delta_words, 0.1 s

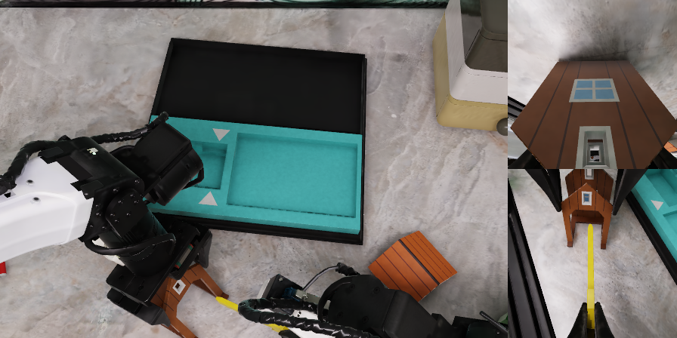R 38 632 146, -63 71 31, 43 -1 90, 6. L -95 655 204, 28 94 -17, 50 0 87, 79. Camera 731, -1 87 50, 100 1 0

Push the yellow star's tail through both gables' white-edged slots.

R right 0 close 6 L left 10 up 2 away 10 tipaway 7 ccw 2 tipleft 12 close 42
